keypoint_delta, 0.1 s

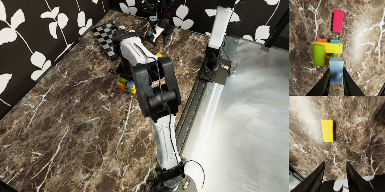R 91 664 803, 1 100 0, -76 1 65, 50. L -51 651 524, 5 99 16, 93 2 -37, 27. Camera 740, 0 83 56, 100 0 0

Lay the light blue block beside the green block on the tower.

R500500500504500497497500503 L499503523496499497518501493
